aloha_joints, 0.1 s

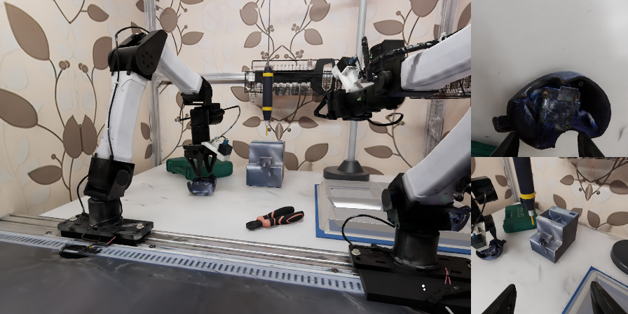R joints 12 45 35 -5 -25 -5, 280 -171 265, 76 61 -25, 62 -79 -4, 66. L joints -17 108 80 -62 2 97, 339 198 77, 2 -5 -100, -92 40 -4, 49. Camera -508 -114 287, 96 23 -18, 24 -97 0
[-0.289, 1.886, 1.404, -1.073, 0.038, 1.699, 0.51, 0.211, 0.790, 0.605, -0.096, -0.441, -0.092, 0.68]

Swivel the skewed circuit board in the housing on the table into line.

[-0.301, 1.904, 1.433, -1.133, 0.013, 1.757, 0.51, 0.210, 0.783, 0.599, -0.011, -0.526, -0.094, 0.68]
